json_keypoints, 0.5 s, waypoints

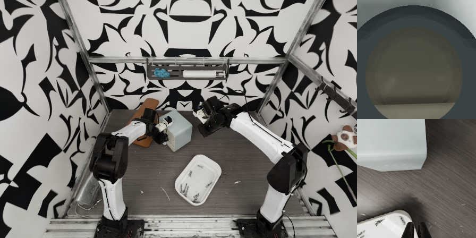R 378 -64 215, 38 25 -89, 57 -82 2, 4. L 440 139 89, 34 -46 -82, -79 -61 1, 51. Camera -120 75 820, 69 -2 -72, -1 -100 2
{"right": {"points": [331.6, -93.5, 322.1, 370.9, -54.1, 215.2, 384.4, -73.4, 215.6]}, "left": {"points": [399.3, 194.3, 187.3, 411.6, 117.7, 89.1, 468.1, 161.0, 88.2]}}

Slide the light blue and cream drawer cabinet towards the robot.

{"right": {"points": [334.4, -93.8, 322.2, 376.7, -52.8, 217.0, 389.0, -72.2, 216.9]}, "left": {"points": [402.4, 193.4, 181.0, 435.5, 134.0, 81.6, 451.1, 146.5, 81.3]}}
